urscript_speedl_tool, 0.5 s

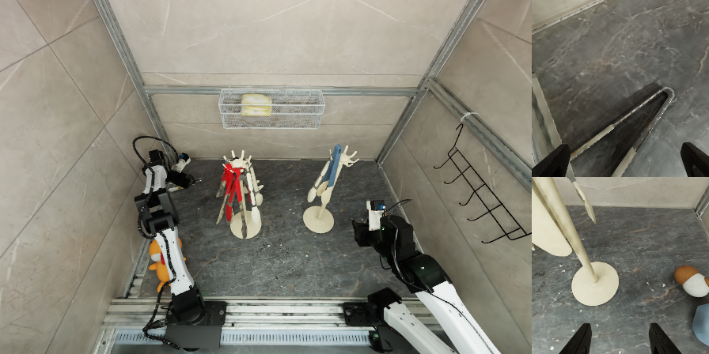R 334 661 351, -5 56 83, 100 0 6, 50. L -395 832 684, 25 82 52, 89 1 -45, 93. Camera 885, 1 77 64, 100 -1 0

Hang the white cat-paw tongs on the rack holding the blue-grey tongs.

speedl(in_tool([-0.009, 0.013, -0.044, 0.05, -0.05, -0.04]), a=5) # right
rq_move(119) # right
speedl(in_tool([-0.004, 0.007, 0.020, 0.01, 0.01, 0.00]), a=5) # left
rq_move(0) # left
